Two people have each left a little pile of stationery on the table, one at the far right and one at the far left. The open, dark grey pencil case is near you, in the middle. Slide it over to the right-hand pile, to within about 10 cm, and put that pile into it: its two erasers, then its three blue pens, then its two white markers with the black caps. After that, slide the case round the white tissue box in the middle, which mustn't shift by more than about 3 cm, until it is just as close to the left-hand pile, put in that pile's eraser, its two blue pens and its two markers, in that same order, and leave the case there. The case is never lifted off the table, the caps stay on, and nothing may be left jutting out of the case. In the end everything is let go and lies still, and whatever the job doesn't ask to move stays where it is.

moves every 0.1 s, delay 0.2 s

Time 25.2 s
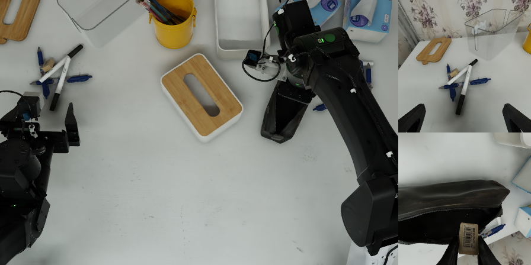C577 R556693322526595518531475592020 L423688307495537593599514500089

R506518505503499496490
R507519503502499496490
R507516502502499496490
R507514502501499496490
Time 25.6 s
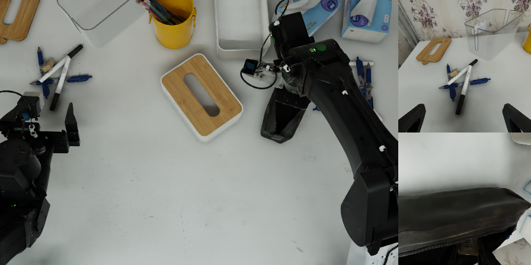C577 R556699322526595519530473592020 L423688307495537593599514500089

R507510501501499497490
R507509501501499497490
R507510499500500496490
R508510499500500496490
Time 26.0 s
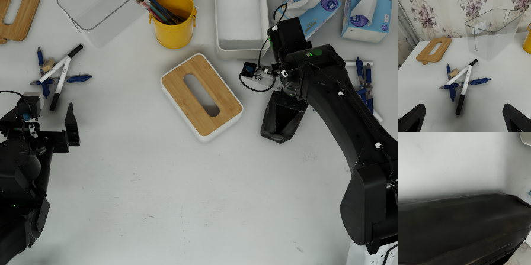C577 R556703323526594521529472592020 L423688307495537593599514500089

R508510499500500496490
R508510498500500496490
R509507498499500496490
R508505499499500496490
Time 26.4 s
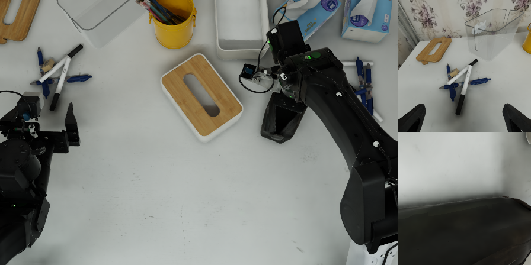C577 R556705323526594521529472591020 L423688307495537593599514500089

R508503499500500496490
R508503499500500497490
R508502499500500497514
R507501498499500497509
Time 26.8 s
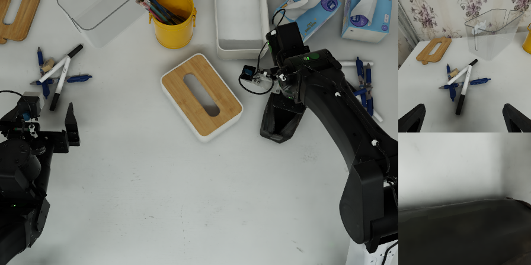C577 R556706323526594521529472591020 L423688307495537593599514500089

R505500499500500497506
R503500499
R501500498
hold
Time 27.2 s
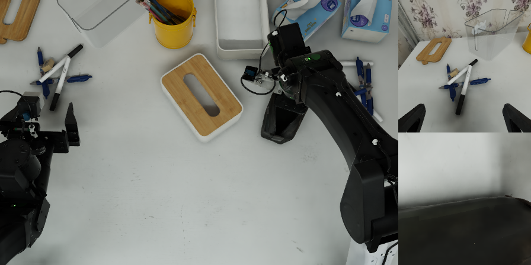C577 R558706322529593521528471591029 L423688307495537593599514500089

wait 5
R497487499
R495476499
R492454499501502502500
R488435500503503502500
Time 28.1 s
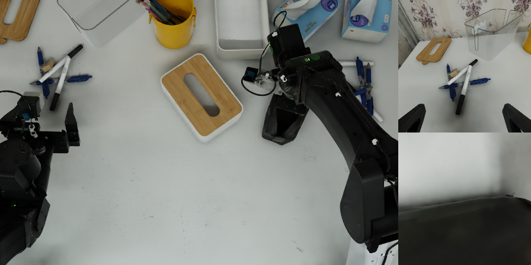C577 R558706321530594519528472592029 L423688307495537593599514500089

R491439500505511505500
R498452495505517507500
R507470491504523508487
R509479493504526509487
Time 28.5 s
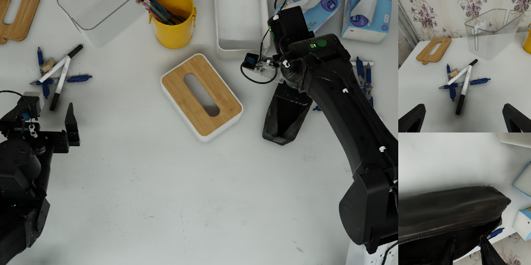C577 R556692324529593521534469589029 L423688307495537593599514500089

R511481498506528511493
R511481502508529511500
R510484503508529512500
R509485503508528512500
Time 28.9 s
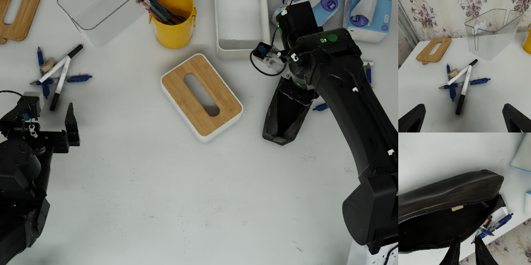C577 R560690322529594516556470577017 L423688307495537593599514500089

R508484504509528512500
R507484505509528511500
R507484505509529511500
R507484506509529511500
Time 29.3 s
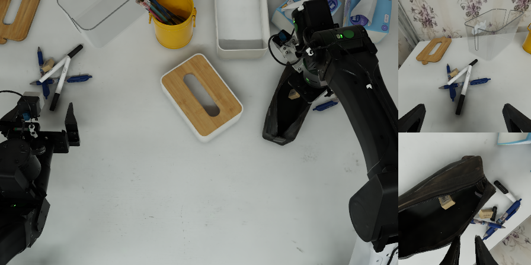C577 R565691322526596513576471559017 L423688307495537593599514500089

R508485506508529511500
R509487506508529510500
R508489505507529510500
R507492505506529510500
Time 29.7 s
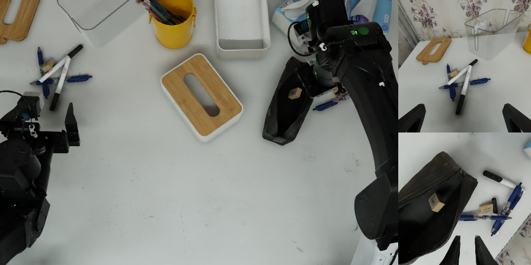C577 R569689322523596512590474534017 L423688307495537593599514500089

R507493505506529510500
R508495506506530509500
R508499505505530509500
R507500505504530509500
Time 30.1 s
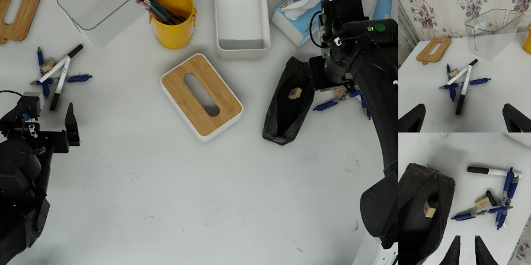C577 R573688322521597511597478508017 L423688307495537593599514500089

R507502506504530509500
R507503506504529509500
R508504505504529508500
R508504505504530508500
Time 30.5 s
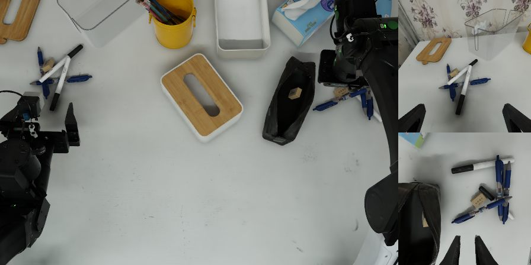C577 R577689322518598509597484480017 L423688307495537593599514500089

R507505506503530508500
R507506506503530508500
R507506507503530508500
R507505506503530507500
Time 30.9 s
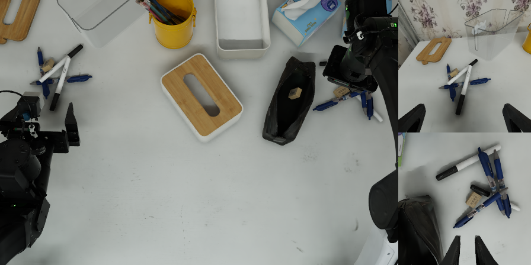C577 R581691322515599507588490454017 L423688307495537593599514500089

R504502506503522506500
R503503505502520505500
R503503505502520505500
R504504505502519505500
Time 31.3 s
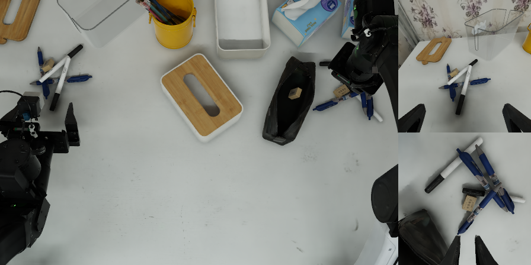C577 R583692322513599506576494435017 L423688307495537593599514500089

R505504505502520505500
R505504505502520505500
R504503506502517504500
R502503506502514504500
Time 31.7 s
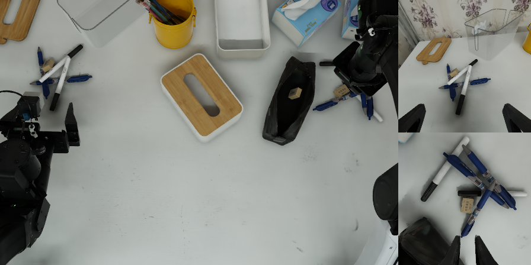C577 R585694322511599504564496423017 L423688307495537593599514500089

R501501506502510503500
R500499506502506503500
R500499506502504502500
R500499506502503502500
